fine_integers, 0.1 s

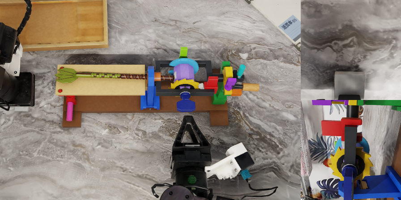R 220 -93 123, 99 2 -12, -12 -1 -99, 36. L 316 265 29, 22 0 -98, 2 -100 1, 43. Camera -4 -6 834, 36 -2 -93, 1 -100 3
22024,-9335,12308,-13161,12772,-11439,3610,31628,26531,2895,31157,356,3478,4303

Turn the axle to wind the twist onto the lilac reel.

22948,-9186,12478,-13383,12878,-11373,2808,31286,26533,5471,31170,355,3414,4386
